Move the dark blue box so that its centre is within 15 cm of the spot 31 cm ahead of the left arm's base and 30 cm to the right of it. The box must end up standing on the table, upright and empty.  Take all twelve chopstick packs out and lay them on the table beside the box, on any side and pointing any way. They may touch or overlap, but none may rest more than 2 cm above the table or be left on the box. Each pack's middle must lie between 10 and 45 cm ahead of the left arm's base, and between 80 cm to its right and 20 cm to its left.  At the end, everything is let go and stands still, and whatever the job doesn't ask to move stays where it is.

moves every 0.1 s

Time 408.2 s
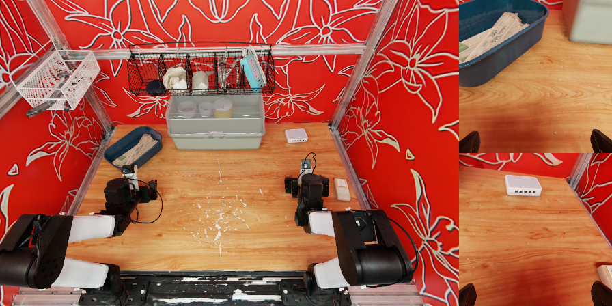C549 R570679374524542588597480483097 L415682370499546589600498502098

L498492504497504502472
L496483508495508505472
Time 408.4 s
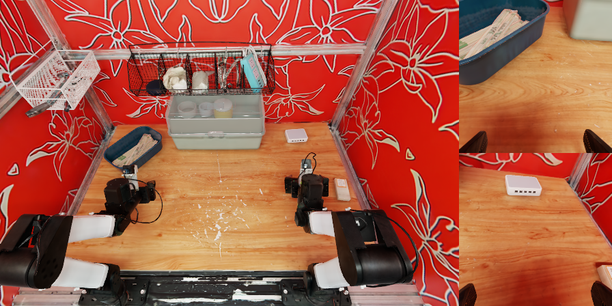C549 R570679374524542588597480483097 L414683369499549587600498502078

L491471517491515508485
L490462525490521511500
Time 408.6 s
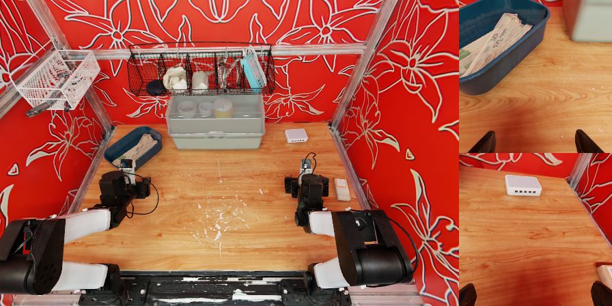C549 R570679374524542588597480483097 L411677374501551586600502497071

L489472527485526513500
L491488524481529515500
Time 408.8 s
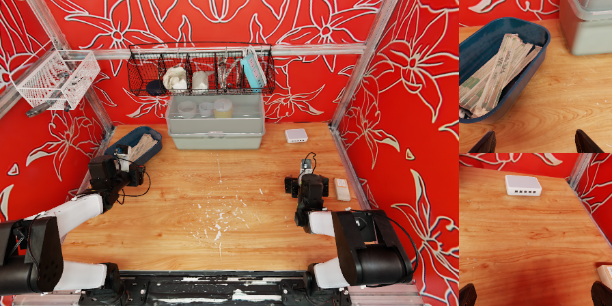C549 R570679374524542588597480483097 L407668381506553584599509488071

L491507522477531515500
L491516521476532515500
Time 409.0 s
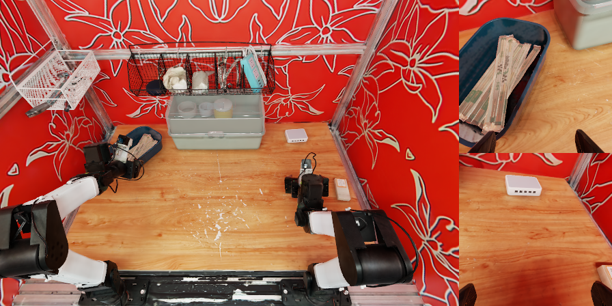C549 R570679374524542588597480483097 L404668387511563577596514474071

L491518524477532514500
L492517528479531513500
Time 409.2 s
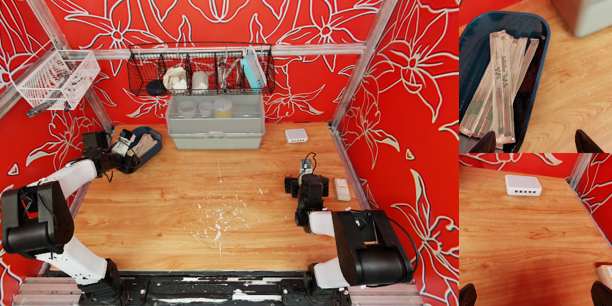C549 R570679374524542588597480483097 L401670393516571568590518460071

L499522522484525510500
L505527514488518506500
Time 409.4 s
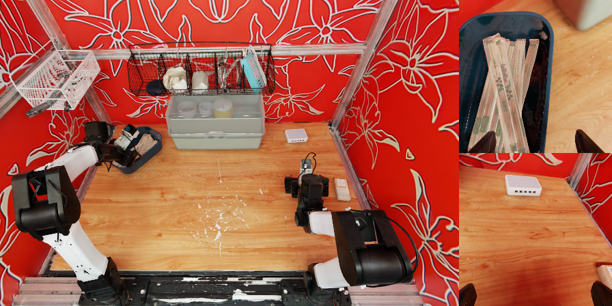C549 R570679374524542588597480483097 L400673399519577561584519450071

L508522501492512502500
L506511499495508500500
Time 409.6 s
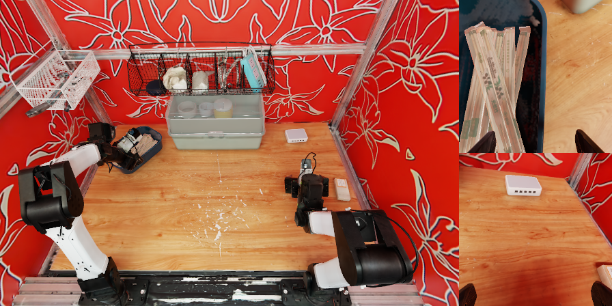C549 R570679374524542588597480483097 L400678398520581556582518445071

L505499501499505500500
L504494503501504499500
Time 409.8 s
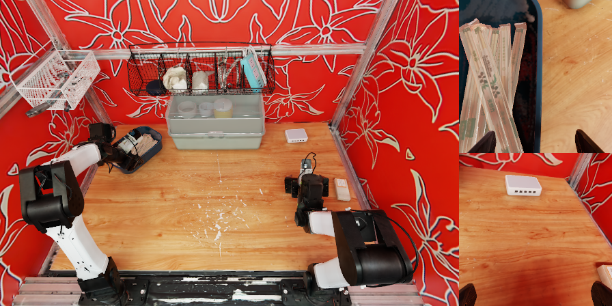C549 R570679374524542588597480483097 L400678398521581555581518444071

L504495503501503499500
L504495503501503499500
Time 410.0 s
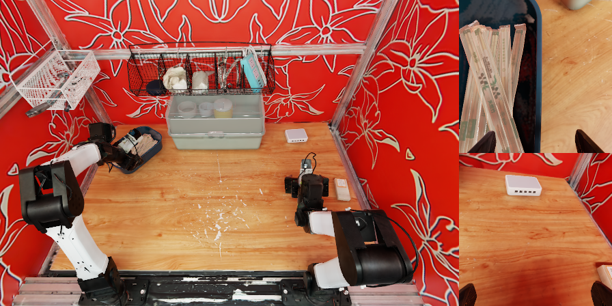C549 R570679374524542588597480483097 L400678398521581555580518443071

L503496503
L503498502
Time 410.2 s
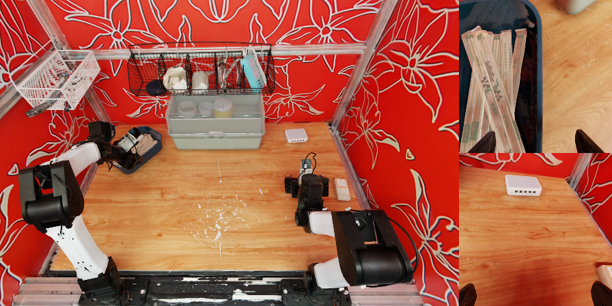C549 R570679374524542588597480483097 L401677399522580556580518442071

L502501500
L501503499
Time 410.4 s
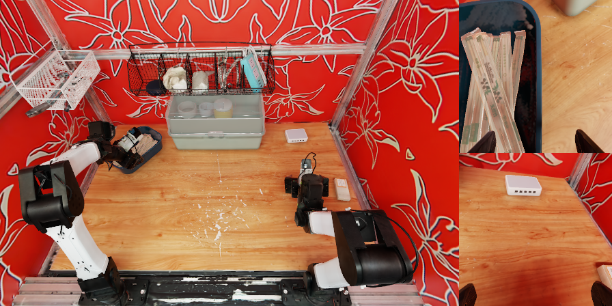C549 R570679374524542588597480483097 L401677399523580555579518442071

L501502500
hold
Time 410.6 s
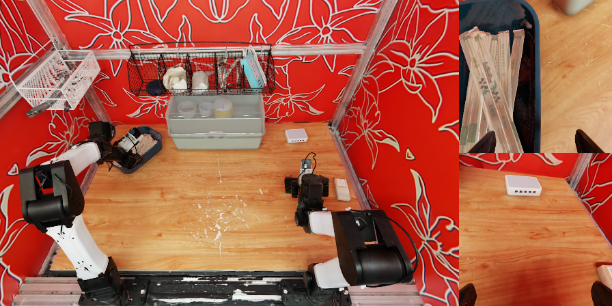C549 R570679374524542588597480483097 L401677399523580555579517442071

hold
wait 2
L504510508500500500491
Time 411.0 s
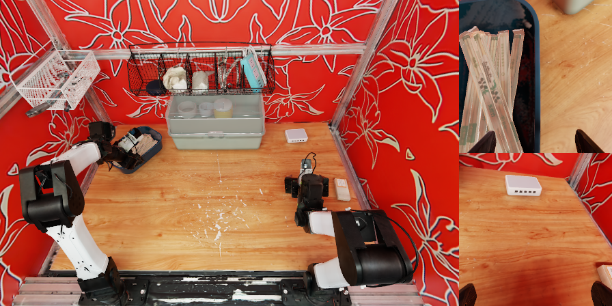C549 R570679374524542588597480483097 L401677399523580555579517441069

L509520516500500500491
L512528523500500500482
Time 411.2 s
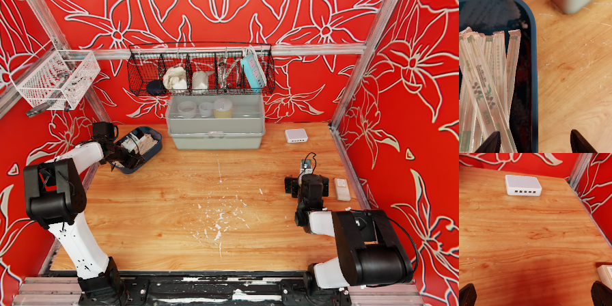C549 R570679374524542588597480483097 L403681401524581553578516440059

L512530526501499500482
L505517520503498501482
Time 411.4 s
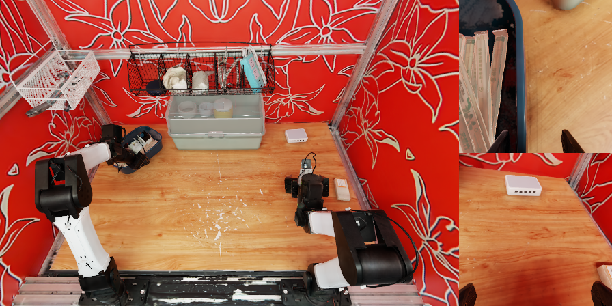C549 R570679374524542588597480483097 L406688403526582551577514438045

L498503515504497501482
L494494510505496502482
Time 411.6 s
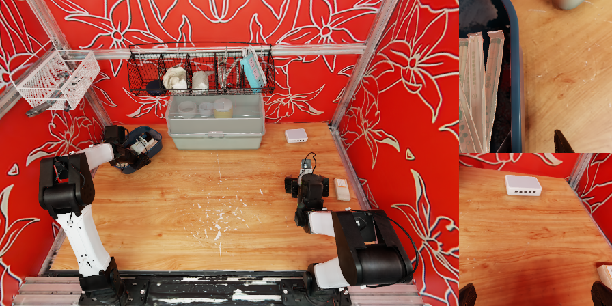C549 R570679374524542588597480483097 L407689404526582551577514438031

L493492508504496502482
L494494506503497502482
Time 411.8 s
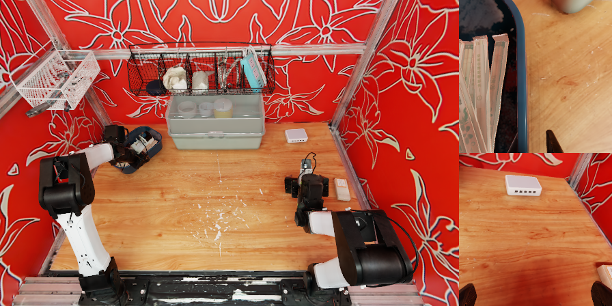C549 R570679374524542588597480483097 L407689405525581553578515439017

L494495505502497502486
L496486502502498501490
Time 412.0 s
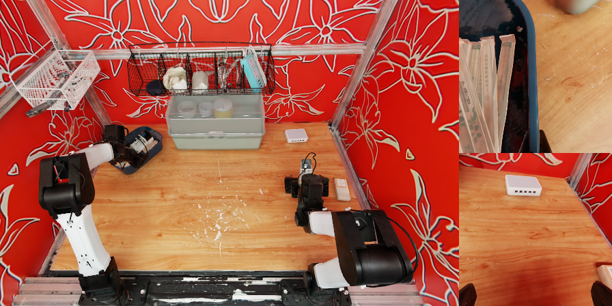C549 R570679374524542588597480483097 L406688406524581554578516440005

L498478500501498500494
L501471490
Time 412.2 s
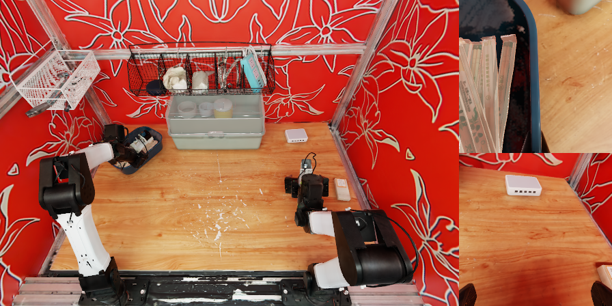C549 R570679374524542588597480483097 L406688406524581553579516441004

L504464481
L506464473
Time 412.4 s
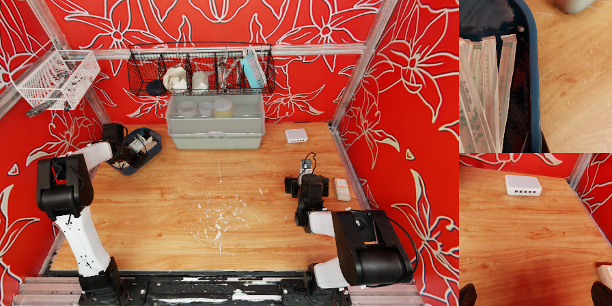C549 R570679374524542588597480483097 L406685403524582552580514441004

L508465469504501501497
L506473479505501502497
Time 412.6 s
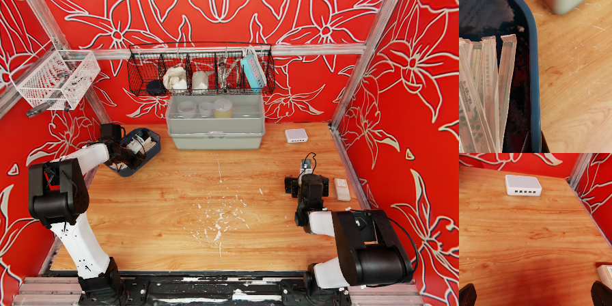C549 R570679374524542588597480483097 L407681398524582552580514442004

L504482490504501502497
L501487498504501502497
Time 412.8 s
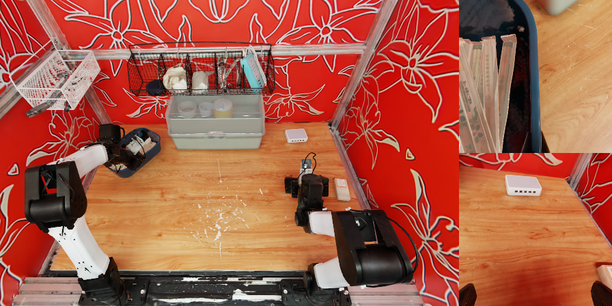C549 R570679374524542588597480483097 L408680396524582552580514441004

L500489500504501501497
L500489500504501501497
L500489500504501501497
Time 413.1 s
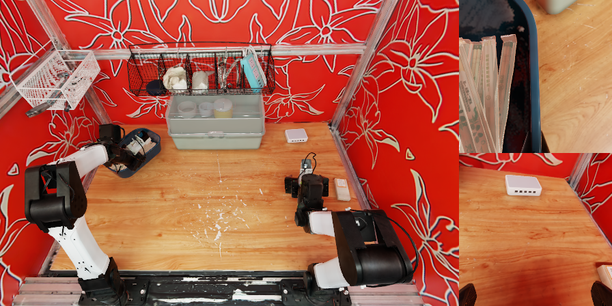C549 R570679374524542588597480483097 L408680396524582552580514441004

L500489500504501501497
L500488501504501501497
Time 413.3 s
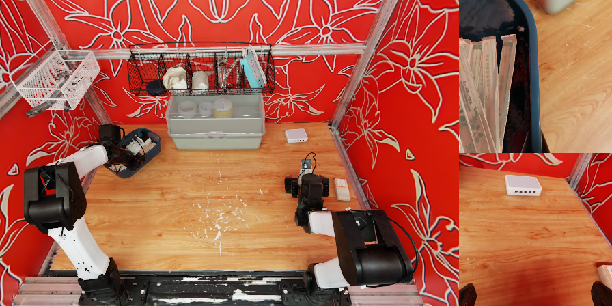C549 R570679374524542588597480483097 L408679396524582552580514441004

L500490503504501501497
L500494503
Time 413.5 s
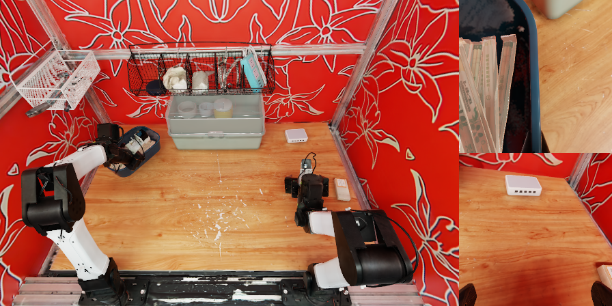C549 R570679374524542588597480483097 L408677396523581554580516442004

L500499502
hold
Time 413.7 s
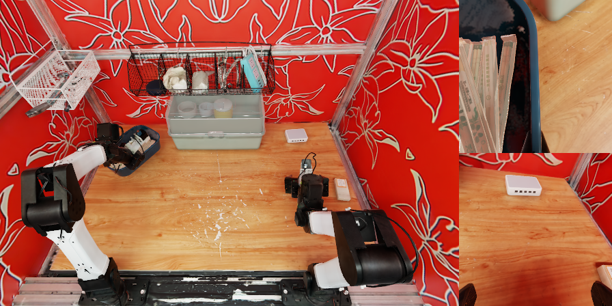C549 R570679374524542588597480483097 L408677396523581554579517441004

hold
hold
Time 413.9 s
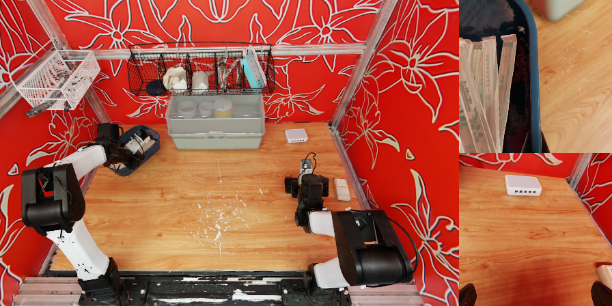C549 R570679374524542588597480483097 L408677396523580555579517441004

hold
hold
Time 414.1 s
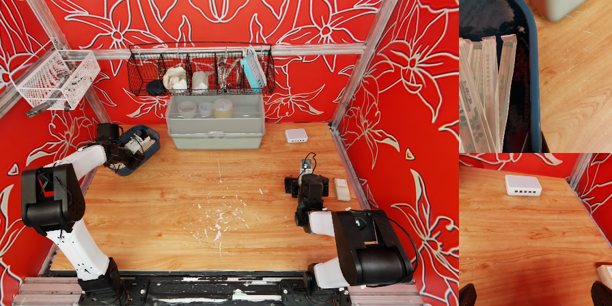C549 R570679374524542588597480483097 L408677396523580555579517441004

hold
L503501486499497500497
L505501473499495500497
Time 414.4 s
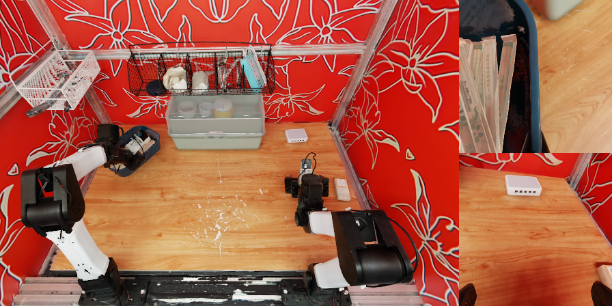C549 R570679374524542588597480483097 L409678394523581554579517441004

L510500452499491500497
L512494442501488500497
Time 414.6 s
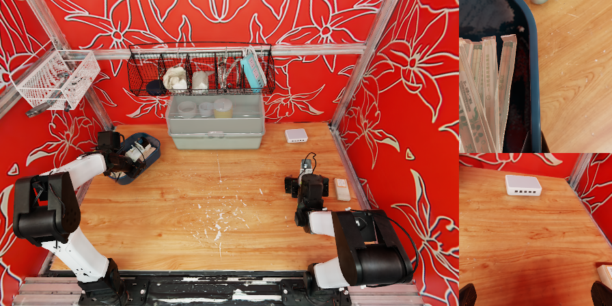C549 R570679374524542588597480483097 L411679385521582553581516443004

L518492439503485500497
L522492442503483500497
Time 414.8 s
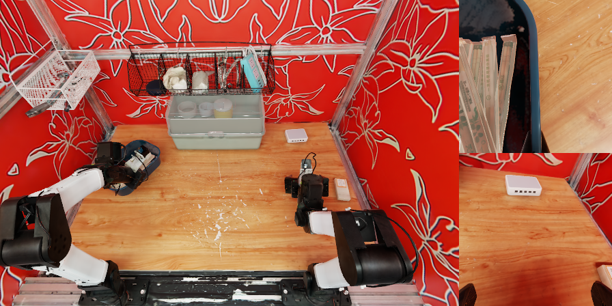C549 R570679374524542588597480483097 L415678373519581555583517447004

L533495452502481500497
L541499459501479500497
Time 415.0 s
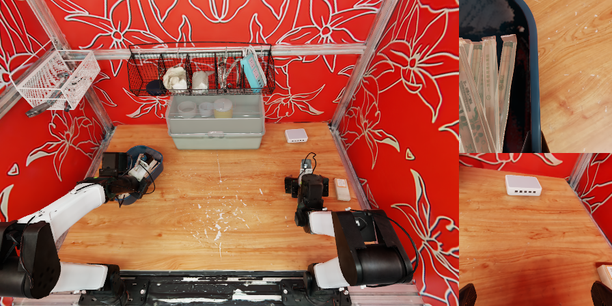C549 R570679374524542588597480483097 L423677364516580558585518451004

L549502471500478500497
L552505479499476500497
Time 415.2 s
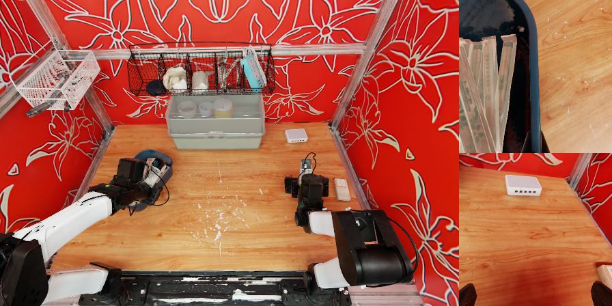C549 R570679374524542588597480483097 L435676358515580559587518454004

L551507490499474501497
L550508497498473502497
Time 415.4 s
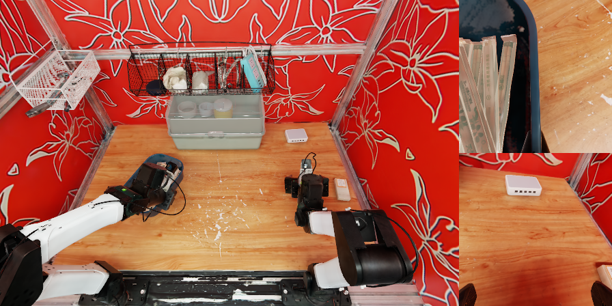C549 R570679374524542588597480483097 L447678355512581558589516458004

L550504504499472502497
L551500507502472502497
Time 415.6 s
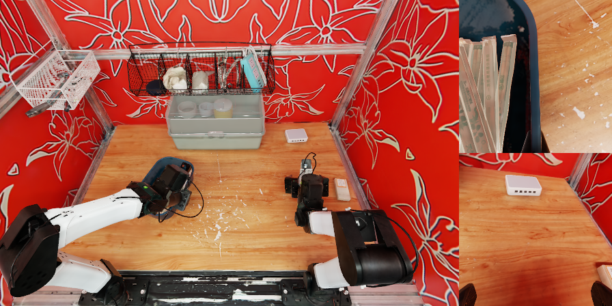C549 R570679374524542588597480483097 L459678355509581557592515464004

L552499506502473503497
L551503503502475505497
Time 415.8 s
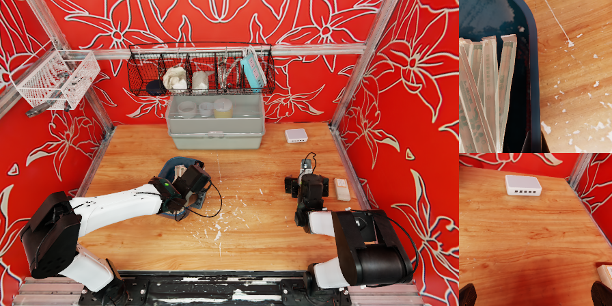C549 R570679374524542588597480483097 L472677355506581559595513472004

L549506502501476506497
L547508499501476508497
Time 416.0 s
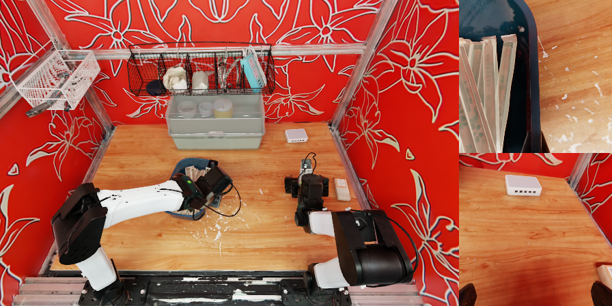C549 R570679374524542588597480483097 L485678355503581559597511479004

L541513499500478509497
L535518498500479510497
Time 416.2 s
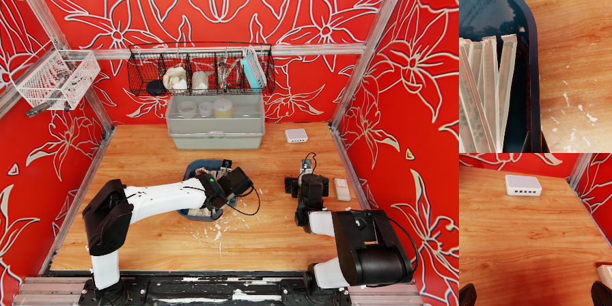C549 R570679374524542588597480483097 L497678355501581559599509486004

L514527498500483512497
L497532498501486513497
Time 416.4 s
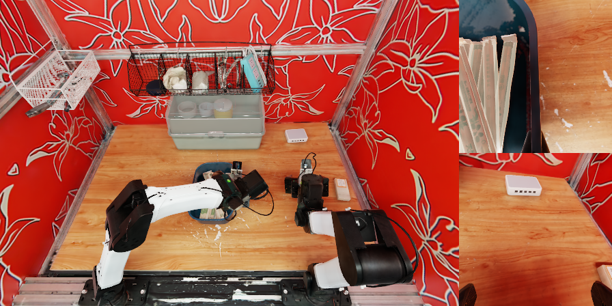C549 R570679374524542588597480483097 L504681355498582558599508491004

L481531499501489514497
L478526501502492513497
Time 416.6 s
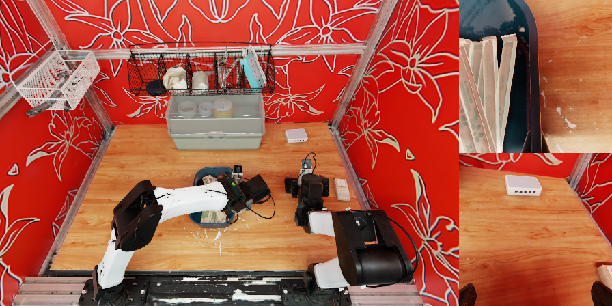C549 R570679374524542588597480483097 L504685354494582557599510495004

L480516504503494512497
L481513503502495511497
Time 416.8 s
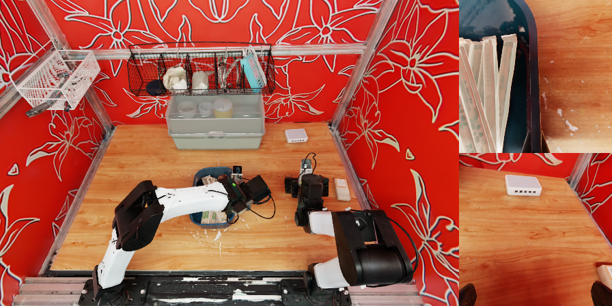C549 R570679374524542588597480483097 L504686354494582557599510496004

L481513503502496512497
L480514502502496512497
L480513502502496512497
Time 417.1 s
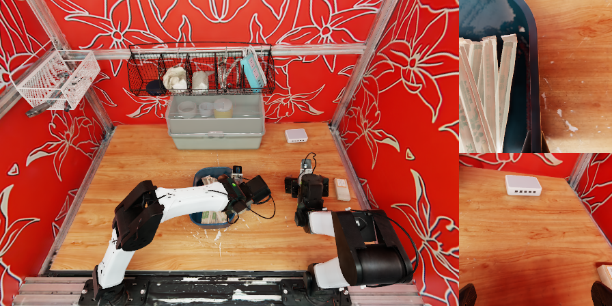C549 R570679374524542588597480483097 L504686354494582557599510497004

L480514502502496512497
L482512501501497511497
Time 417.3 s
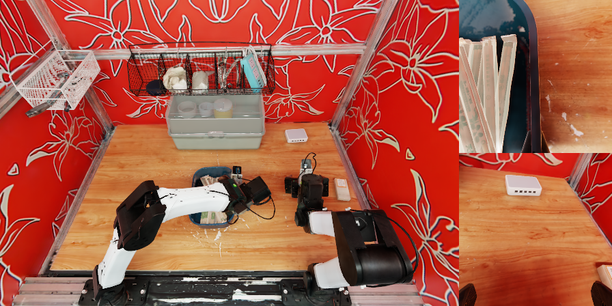C549 R570679374524542588597480483097 L502687355490581559599513498004

L485510500500498509497
L489506499499498506497
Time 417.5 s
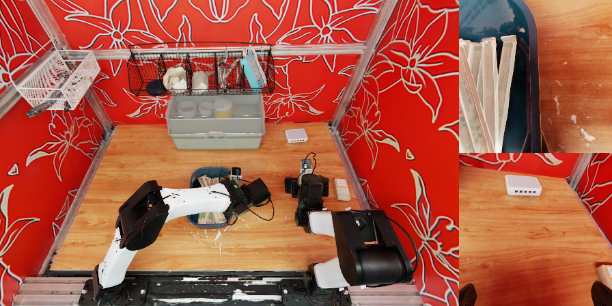C549 R570679374524542588597480483097 L501688355487580559599517499004

L494503499499499503497
L495503499499500503497
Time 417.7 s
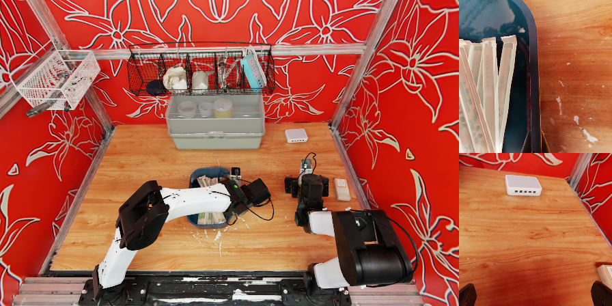C549 R570679374524542588597480483097 L500688355486579559599517500004

L497503498499501503497
L497503498
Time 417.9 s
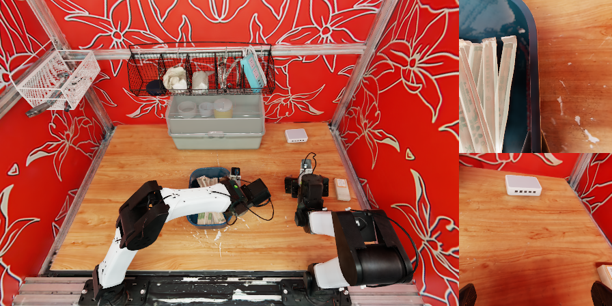C549 R570679374524542588597480483097 L500688355486579559598518500004

L498502498
L498502499
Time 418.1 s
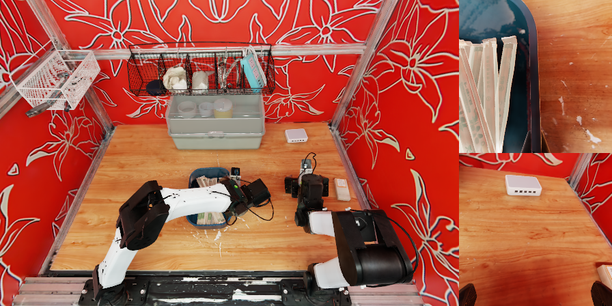C549 R570679374524542588597480483097 L500688355485579559598518500004

L499502499
L500501499499501501540
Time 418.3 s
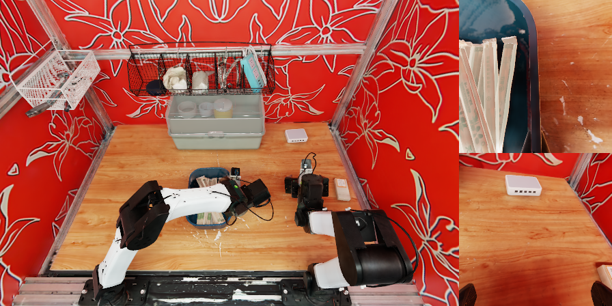C549 R570679374524542588597480483097 L499688355484579559598520500010

L500500499499501500540
L503485497496500495540
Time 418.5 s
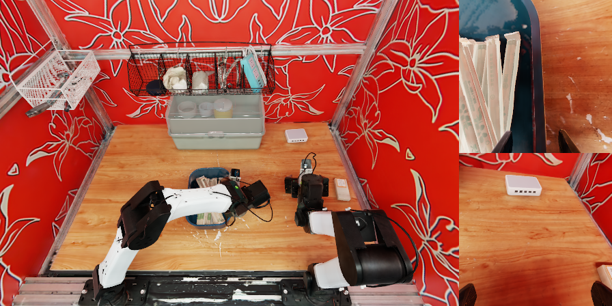C549 R570679374524542588597480483097 L498690355481579558597523499045

L507468497495499489540
L505450494492499484540
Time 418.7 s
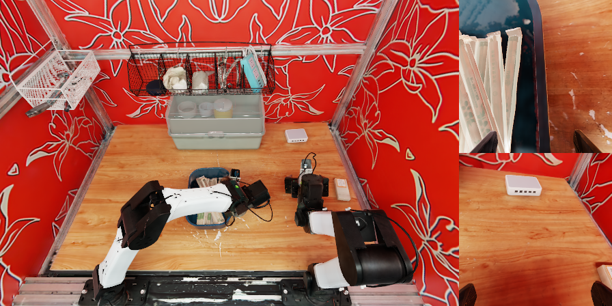C549 R570679374524542588597480483097 L498689354481581555597524498076

L501434494490498479530
L482441497492498478514
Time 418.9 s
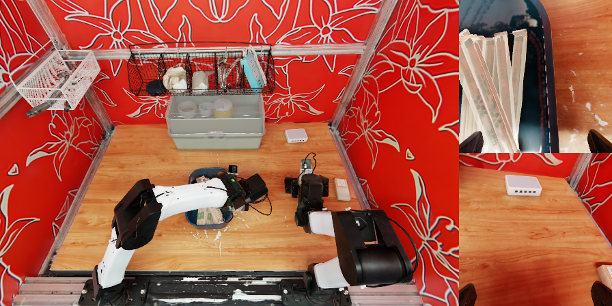C549 R570679374524542588597480483097 L496682353485585551598518498095

L466457499494498480505
L458480498495499485500
